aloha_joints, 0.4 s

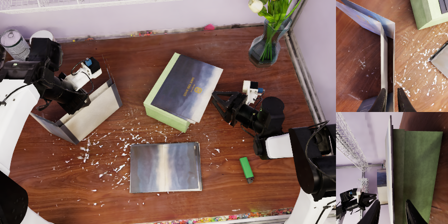R joints 6 115 40 63 -45 82, 429 -140 100, 62 77 -15, -9 -12 -99, 38. L joints -2 100 91 -65 13 40, 384 251 173, 25 -24 -94, -70 -72 0, 19. Camera 9 -6 874, 43 2 -90, 1 -100 -2
[-0.034, 1.748, 1.591, -1.133, 0.219, 0.697, 0.21, 0.104, 2.008, 0.704, 1.106, -0.778, 1.436, 0.41]

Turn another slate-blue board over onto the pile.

[-0.036, 1.737, 1.494, -1.050, 0.210, 0.698, 0.19, 0.119, 2.075, 0.717, 1.278, -0.759, 1.511, 0.41]
